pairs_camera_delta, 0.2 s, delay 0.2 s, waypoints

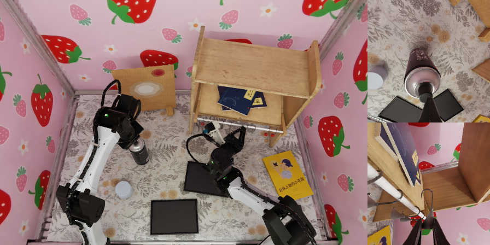R 215 32 914, 62 -69 37, 17 -33 -93, 17. L -194 62 950, 6 29 96, 68 -71 17, 0. Camera 1085, 0 -47 -88

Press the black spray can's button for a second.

R: position x=-4 y=+6 z=+19 rotation rx=-0.1 ry=+0.2 rz=-0.6 grip=-17 | L: position x=+0 y=-1 z=+0 rotation rx=+0.3 ry=+0.1 rz=+0.0
